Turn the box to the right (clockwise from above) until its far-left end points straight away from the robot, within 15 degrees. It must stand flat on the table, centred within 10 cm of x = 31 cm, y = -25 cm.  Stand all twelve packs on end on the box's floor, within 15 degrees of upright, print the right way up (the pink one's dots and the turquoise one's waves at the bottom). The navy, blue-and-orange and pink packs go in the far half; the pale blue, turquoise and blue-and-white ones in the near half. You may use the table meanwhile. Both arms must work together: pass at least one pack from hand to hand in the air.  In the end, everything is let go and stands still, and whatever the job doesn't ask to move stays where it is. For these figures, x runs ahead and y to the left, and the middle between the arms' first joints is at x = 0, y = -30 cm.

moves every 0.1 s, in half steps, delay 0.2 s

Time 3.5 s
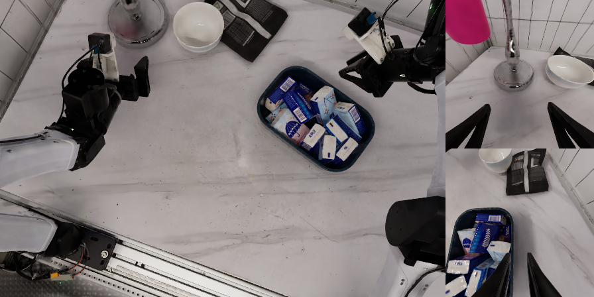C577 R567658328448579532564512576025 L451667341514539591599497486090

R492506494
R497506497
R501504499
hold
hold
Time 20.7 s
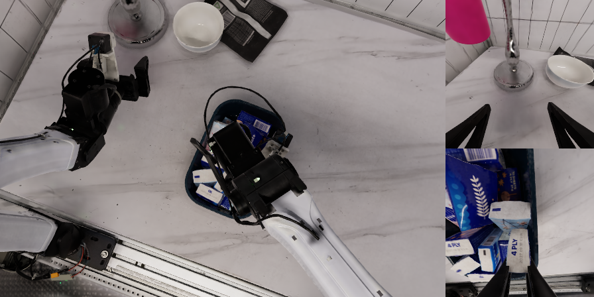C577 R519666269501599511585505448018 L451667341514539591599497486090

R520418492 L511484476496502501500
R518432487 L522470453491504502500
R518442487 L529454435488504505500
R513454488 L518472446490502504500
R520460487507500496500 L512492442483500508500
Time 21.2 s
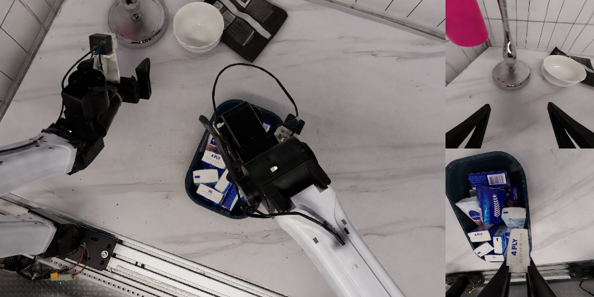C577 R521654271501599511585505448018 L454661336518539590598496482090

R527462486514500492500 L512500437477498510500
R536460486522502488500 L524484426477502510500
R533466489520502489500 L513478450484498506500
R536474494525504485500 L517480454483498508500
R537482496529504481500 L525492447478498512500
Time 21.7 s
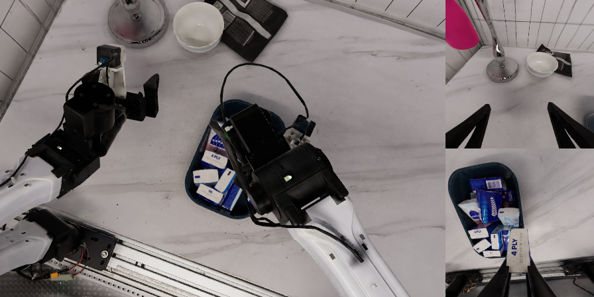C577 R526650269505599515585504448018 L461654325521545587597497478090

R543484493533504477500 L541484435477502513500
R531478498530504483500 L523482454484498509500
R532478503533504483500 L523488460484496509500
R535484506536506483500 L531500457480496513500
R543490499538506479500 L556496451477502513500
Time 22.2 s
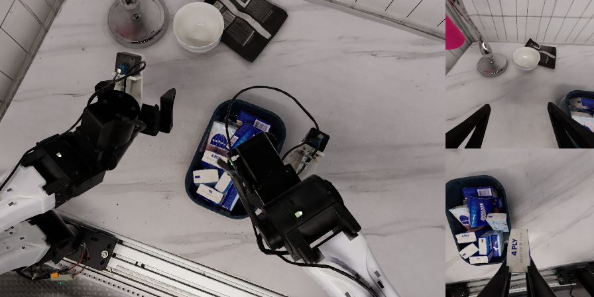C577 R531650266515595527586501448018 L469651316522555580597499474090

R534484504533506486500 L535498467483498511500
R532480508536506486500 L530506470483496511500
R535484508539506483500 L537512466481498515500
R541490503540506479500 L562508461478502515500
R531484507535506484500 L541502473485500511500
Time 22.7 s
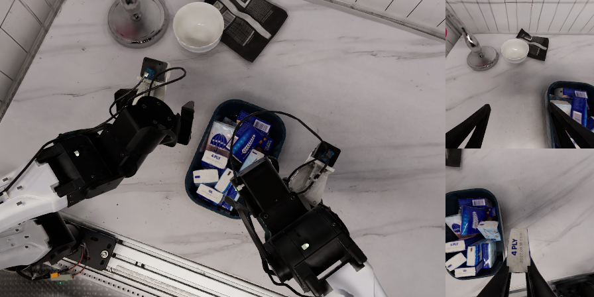C577 R538652264525589539585499448018 L481650308523566572595500469090

R531480510536506486500 L536504475484498512500
R534480510540506485500 L541506468481500512500
R541486500542506480500 L565506462480504513500
R530482505535506484500 L542508469483504511500
R531488510537508485500 L539518472481504512500
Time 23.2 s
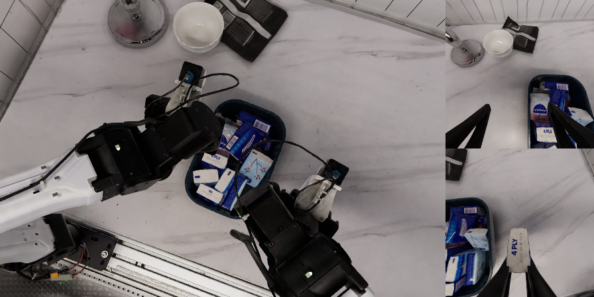C577 R545654262534579551585497448018 L495650303523574564594501465090

R534498510540508485500 L545524472480504513500
R541512500543508482500 L569528469477506513500
R530496505537506487500 L549524471481506512500
R522500512539506489500 L543530476481504512500
R519508515539504489500 L542536480481504512500
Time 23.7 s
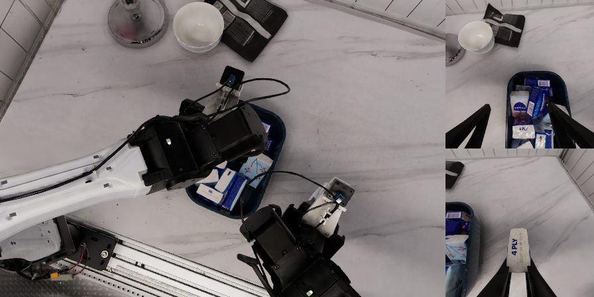C577 R552661259544567560584494446018 L508653299522581554592501461090

R524522508536504489500 L556538484481506512500
R517510509532504490500 L542536480484506512500
R505504517528502495500 L519532485488504511500
R498504518524502497500 L505526493493502507500
R499514514517502498500 L501524499494500505500
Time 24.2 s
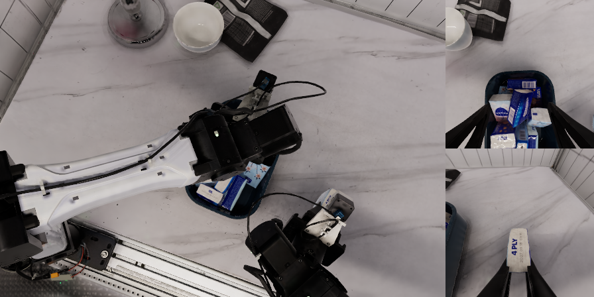C577 R555667259548556568583496444018 L518659298520586546591501458090

R500506511514502498500 L500522500497500506500
R498500510516502499500 L500518500
R500498508514502498500 L499512499
R503502506511502498500 L497510500
R501504504511502498500 L496510501
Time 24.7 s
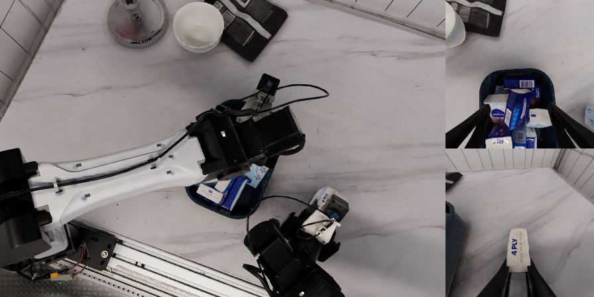C577 R555672260548554569583498444018 L518661298520587545590501457090

R501504504511502498500 L496510501
R501504504510502496500 L497506500
R501498504510502496500 L496502498
R501492504510502499500
R503490503510502499500
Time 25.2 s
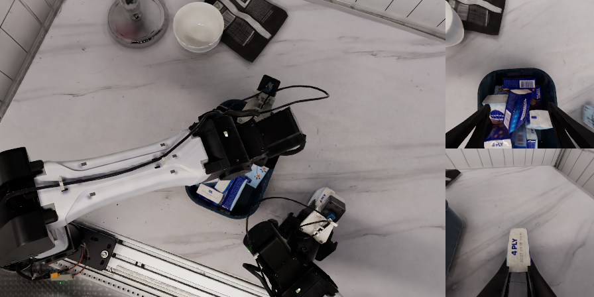C577 R555675261548553570583498444018 L518662298519588545590502457090

R503490503507502499500
R501490501507502499500
R503490500506502497500
R503492500506502497500
R503492500506502497500 L501496501
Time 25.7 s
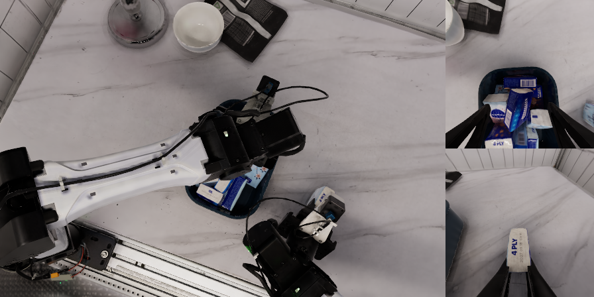C577 R555675261548553570583499444018 L518662297518588544590503457090

R503494500 L501496501
R501496501 L501496501
hold
hold
hold
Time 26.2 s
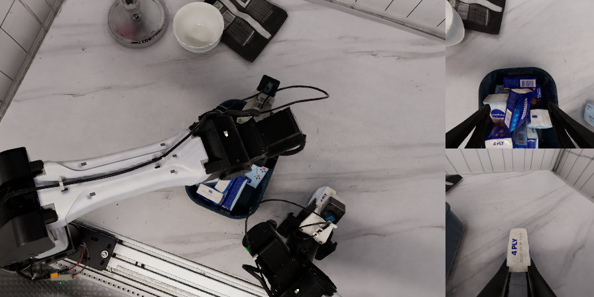C577 R556674261549550571583499444018 L518662297518588544590503457090

hold
R500500500500500500524 L501500504496500501500
R500500500500500500524 L503500506491500502500
R500500500500500500514 L505502506487500504500
L503512503483500505500
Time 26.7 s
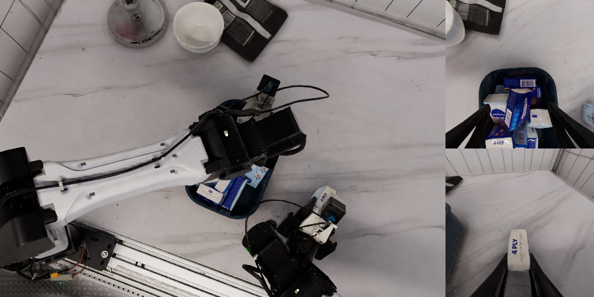C577 R556674261549550571582499443041 L519661298519588544590502457090

L497520500480500508500
L496522498478502509500
L497518497478502509500
L497518497478502509500
L496516493483502508500
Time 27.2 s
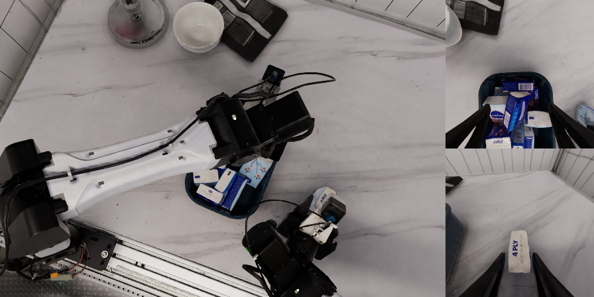C577 R556674261549550571582500443041 L520660300516591538591501459090

L493518490487502507500
L493528493490504504500
L499534499491502502500
L500542503493502504500
L501552504493502504500
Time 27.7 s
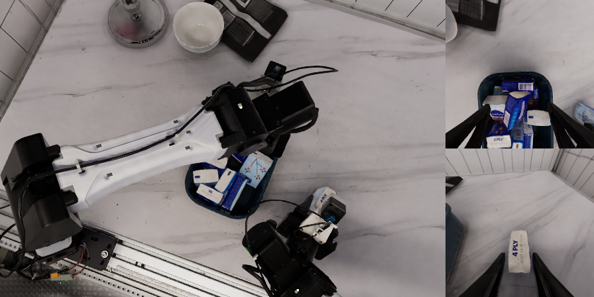C577 R556674261549550571582500443041 L520661300515593534591500459090

L501554504494502503500
L500550503494502503500
L500544503496502501500
L501540504496504501500
L500542503494504503500
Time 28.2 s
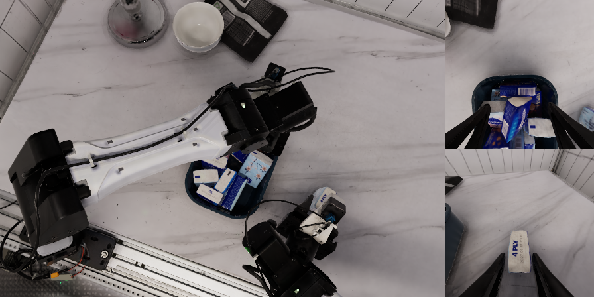C577 R556674261549550571582500443041 L521666302514593533591501459090

L500542503494502503500
L500540500494502503500
L497534497494502503500
L496528496494502503500
L493526495494502503500
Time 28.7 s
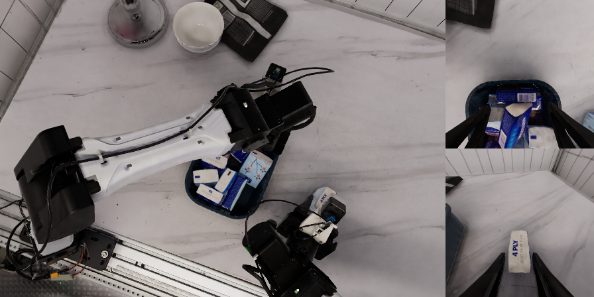C577 R556674261549550571582500443041 L522668303515593533591500459090

L493526495494502503500
L493526495494502503500
L496522496494502503500
L500514497
L500506497
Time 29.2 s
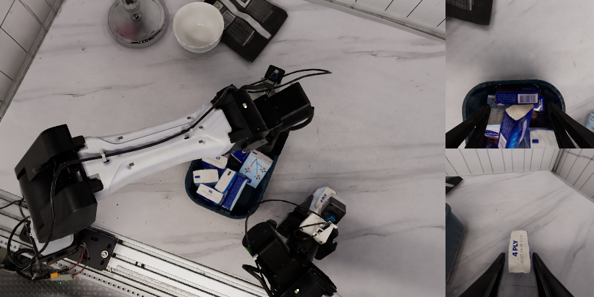C577 R556674261549550571582500443041 L521671303514594532591501458090

hold
hold
hold
L501510504
L502520509
L502524509
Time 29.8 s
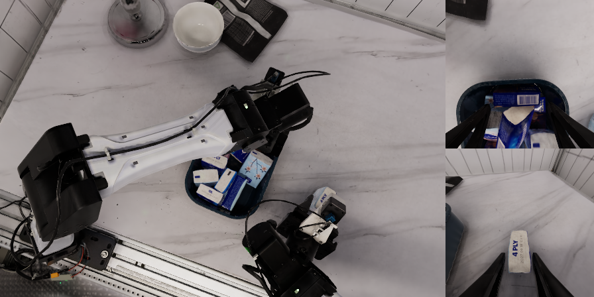C577 R556674261549550571582500443041 L521672302514594531591500458090

L502526509
L504522507
L507520507
L507518507
L505520506
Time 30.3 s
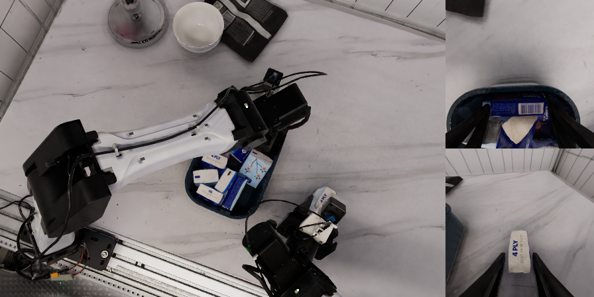C577 R556674261549550571582500443041 L521676304514594531591500458090

L505520506
L504516504
L503510503
L501506501
hold
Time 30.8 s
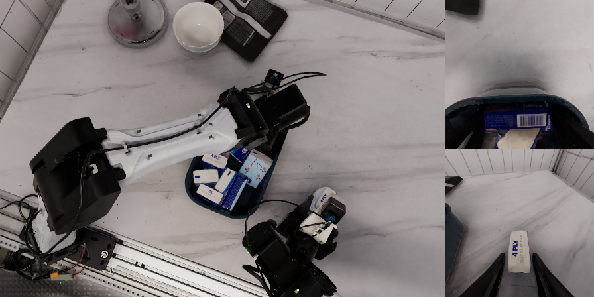C577 R556674261549550571582500443041 L522679305514594531591500458090

hold
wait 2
R500470500 L500502500500500500467
R500440500 L500502500500500500467
R497424503 L500502500500500500483
R496424504 L504464507500500500494
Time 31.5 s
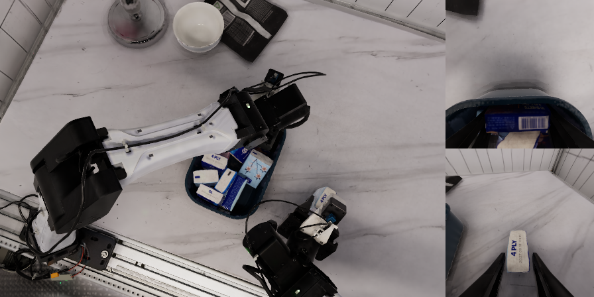C577 R556672260550550571582499443041 L522679305514594531591500458064

R500436497 L506426516500500500494
R499452499495492494500 L509398522500500500494
R493458501497484497500 L507386526500500500504
R490468504499480499500 L501404521
R480474511500468497500 L495426515
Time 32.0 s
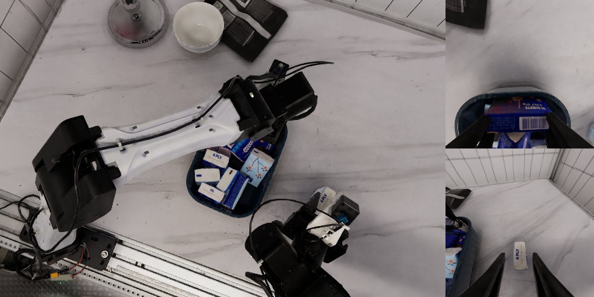C577 R555659261547549573583502445041 L525668308516594531591499458064

R474482516500458497500 L490442509
R467482520503448497500 L485440489493504498500
R459474527506444500500 L480428475486508488500
R452470531508440500500 L475422455480512475500
R448468532510438502500 L474402442477514461500
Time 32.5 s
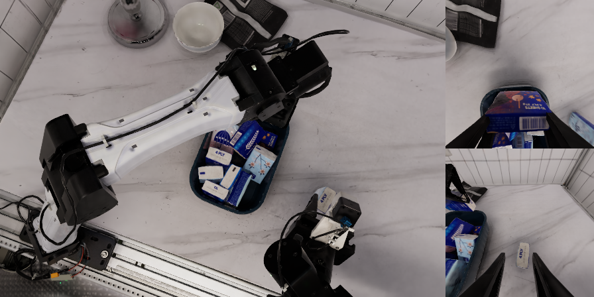C577 R553656261530549582594501465041 L525659310516595528590497457064

R446468530511436500500 L477404434478516450500
R445466529513434502500 L491416435478518444500
R441462527513432502505 L500436435477518442500
R438460524515432502505 L505448438477518442500
R437458523515430502500 L508454438477520440500
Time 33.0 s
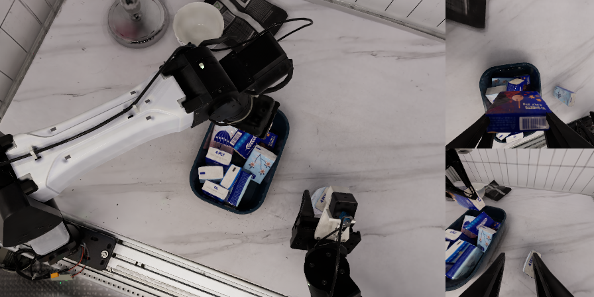C577 R548654265502547588600503496043 L517651299536593510584472454064

R437458520517430504500 L508450438480520437500
R437456520518430505500 L511454438481520436500
R437454517518432505500 L514458444483518437500
R443452515520444504500 L520456460488516446500
R443440515521442505500 L525448480495510459500
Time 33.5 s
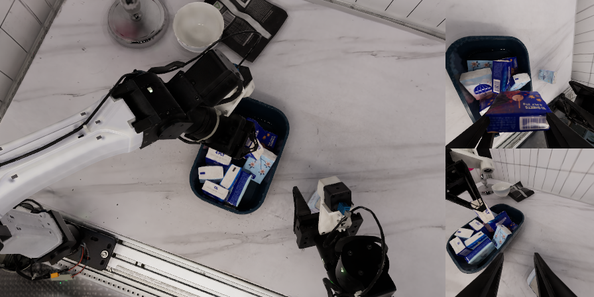C577 R542653268473547584596504529046 L513654286559580490570443457064

R445430520525440507500 L527440494501506469500
R458434520525452507500 L523440498505504476500
R457438515524452505500 L514448498504502480500
R459442511524454505500 L511452498504502483500
R461440514524454505500 L509452498505502485500
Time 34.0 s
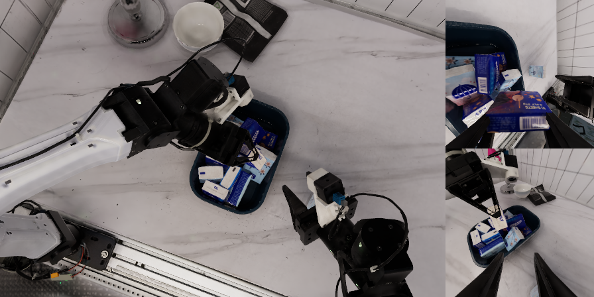C577 R536651270451544575585505553046 L515654284567573485562434457064

R473446512521466505500 L507460499505502487500
R471448510521466505505 L506474500503500492500
R471450510520466504505 L504490502
R474452513520464504500 L503498500
R475452512520464504500
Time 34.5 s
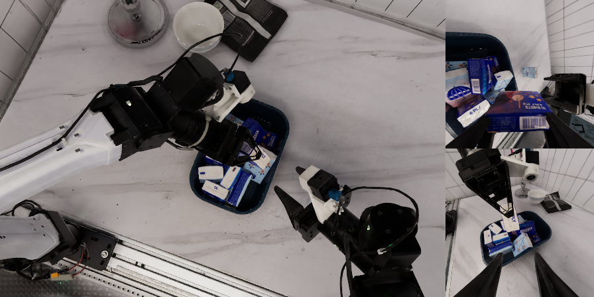C577 R532648271437541566574505567050 L516648284572568486557431455064

R481458506517472504500
R483464502514480503500
R489470500513486502500
R491472502511488503500
R493472504511490503500
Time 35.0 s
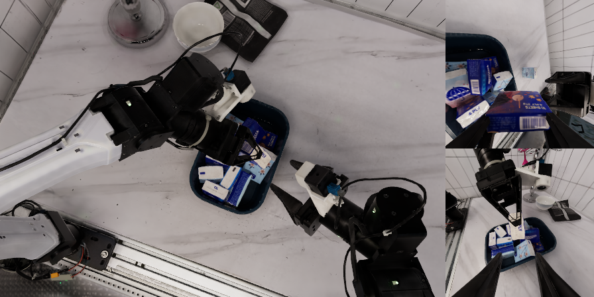C577 R530645272429538560566503575050 L516648284572568486557431456064

R493474504511492503500
R496476504508494503500
R497482506507496502500
R500488506
R500494503
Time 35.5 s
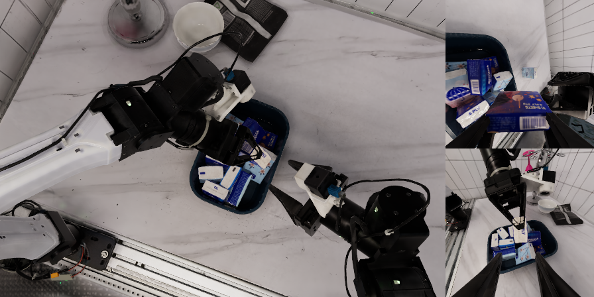C577 R529642272427535558563501578050 L516648284572568486557431456064

hold
hold
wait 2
R493504507504500502500
R484506512508498503500
R477512516510496505500
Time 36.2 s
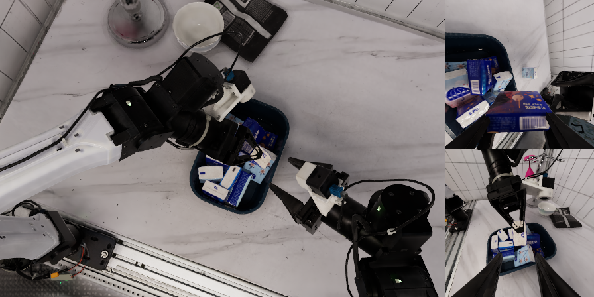C577 R529641273426533559562499578050 L516648284572568486557431456064

R473518514511496506500
R478514509507498505500
R488506505
R487504509
R481512515
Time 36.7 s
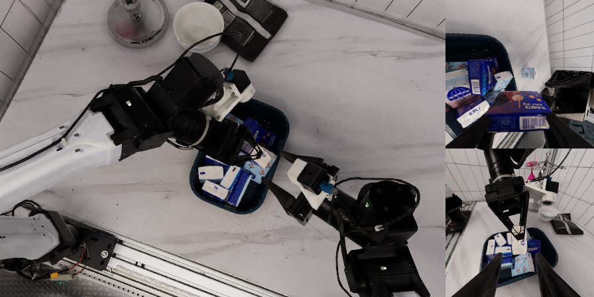C577 R525642276424527558560495580050 L516648284572568486557431456064

R477520519
R479516522
R485506522
R488500522
R488498519
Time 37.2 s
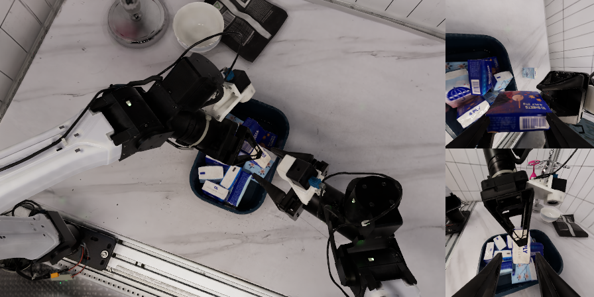C577 R521645278423528557559496581050 L516648284572568486557431456064

R488502519
R487502518
R491500514
R495500510
R500498506499504501464
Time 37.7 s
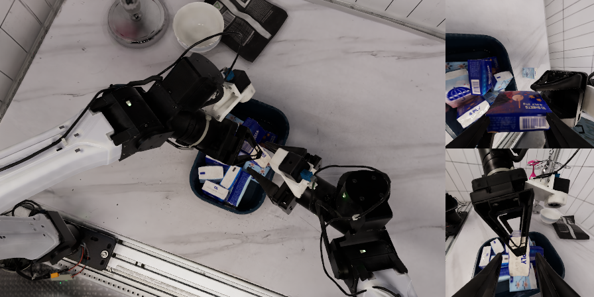C577 R519646281423527558559495581050 L516648284572568486557431456064

R503498503499504501464
R503500503499504501481
hold
hold
hold
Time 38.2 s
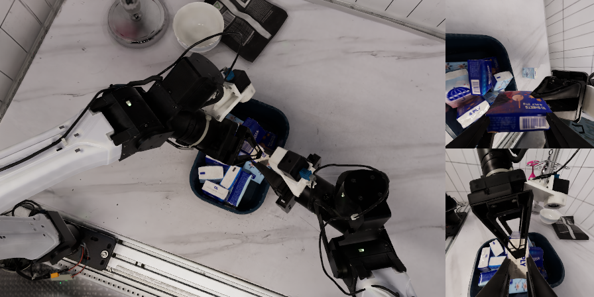C577 R519645281423527558559495580019 L516648284572568486557431456064

R501500501499502501506 L500500500500500500524
L500500500500500500524
L500500500500500500514
hold
hold
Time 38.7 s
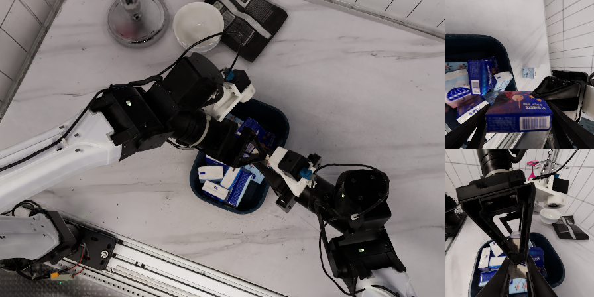C577 R519645281423527558560496580019 L516648284572568486557431455087

hold
L477480505
L456460508
L437442512
R528494501492500488500 L443444506
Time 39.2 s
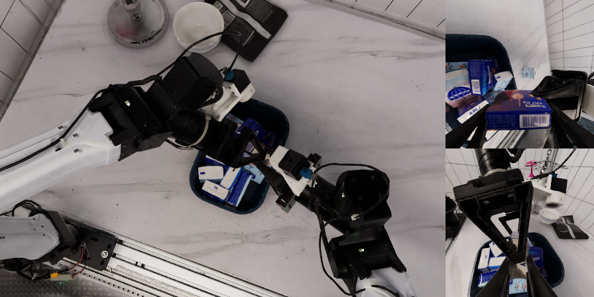C577 R519645281424527559560496580019 L514646285572568487557431456087

R556486505482500478500 L455458498496506501500
R561480504481498477500 L469482487493508504500
R563492494477494472500 L487518507491514514485
R560522477467488470500 L503542527492520521485
R556534473464488473500 L511556539493520522492
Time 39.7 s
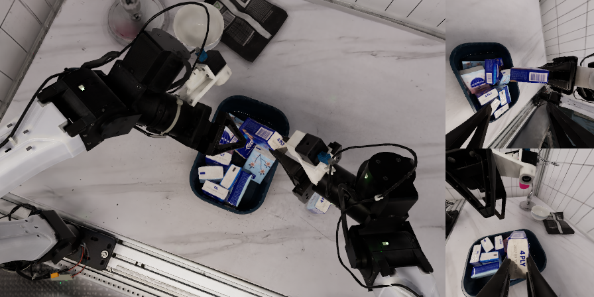C577 R529640286430536561564493577019 L506638287572568488557431455080

R560544474463488472500 L511576541490522528483
R561554471460488472500 L507582537489524529484
R555550471463488474500 L507568537492522527492
R565548473463490472500 L504572537492520527487
R570548473463490469500 L502576531493520528487
